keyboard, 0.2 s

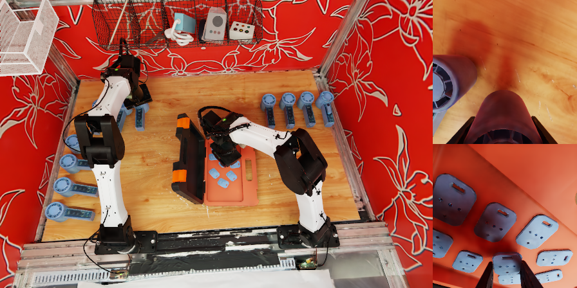R 25 853 375, -7 100 -6, 61 -1 -79, 27. L -314 815 622, -11 94 31, 91 -3 41, 58. Camera 888, 0 88 47, 100 0 0

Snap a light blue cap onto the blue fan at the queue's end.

R> d4 r10 s5 i3 q4 l2 x7 L> d2 r23 s6 i4 q6 l2 x41
